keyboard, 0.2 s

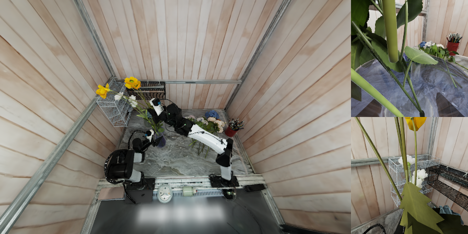R -155 449 434, -85 2 53, 53 -3 85, 10. L -132 728 425, 74 1 68, 68 -2 -74, 70. Camera 897, 0 77 64, 100 -1 0

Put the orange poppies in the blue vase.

R> f29 l1 x10 L> x41
